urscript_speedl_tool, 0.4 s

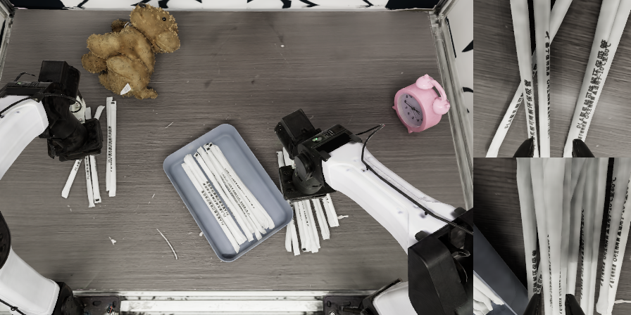R 136 790 192, 0 100 -2, 99 1 15, 16. L -322 793 280, 0 100 -1, 98 0 22, 27. Camera 843, 0 95 32, 100 0 0

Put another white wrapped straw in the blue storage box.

speedl(in_tool([-0.001, 0.002, 0.028, 0.00, 0.00, 0.00]), a=5) # right
rq_move(210) # right
speedl(in_tool([0.001, 0.001, 0.047, -0.01, -0.01, 0.01]), a=5) # left
rq_move(172) # left
